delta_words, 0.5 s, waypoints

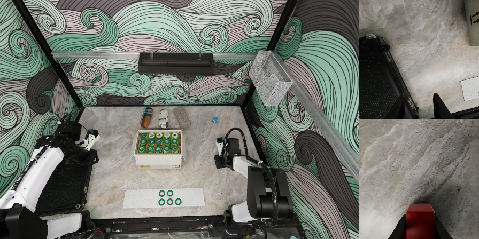R 238 842 433, -8 87 48, 98 -2 21, 29. L -374 705 356, 7 96 26, 97 -1 -23, 34. Camera 865, 2 76 65, 100 -2 0

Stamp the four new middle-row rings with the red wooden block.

R left 5 down 1 away 8 ccw 2 tipleft 2 close 11 L right 0 tipaway 0 open 1
